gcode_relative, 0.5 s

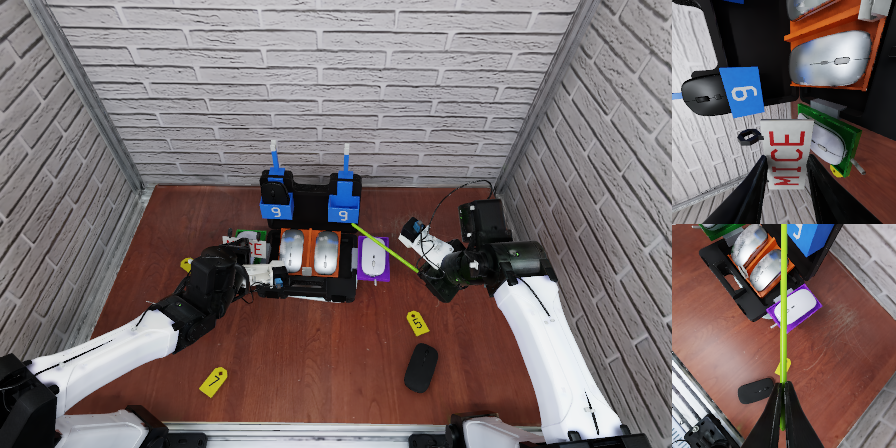R 276 -227 247, 43 34 -83, 74 -67 11, 5. L 364 151 194, 92 -10 -39, -38 8 -92, 43. Camera -119 -43 881, 63 -1 -77, 0 -100 2

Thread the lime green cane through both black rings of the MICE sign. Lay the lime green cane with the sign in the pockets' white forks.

T1 G91 G1 X10.6 Y51.7 Z12.6 A-1.8 B-1.6 C12.7 S0.0
T2 G91 G1 X1.6 Y0.8 Z1.1 A-0.4 B-0.4 C0.3 S37.1
